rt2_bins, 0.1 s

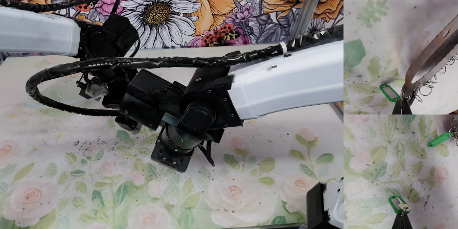R 180 -47 98, 45 15 -88, 83 -43 35, 3. L 342 38 75, 22 -28 -93, 93 -23 29, 3. Camera -137 -39 512, 71 -3 -71, -6 -100 -2

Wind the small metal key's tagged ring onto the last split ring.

0 133 124 128 140 130 123 255 130 130 138 127 128 127 255
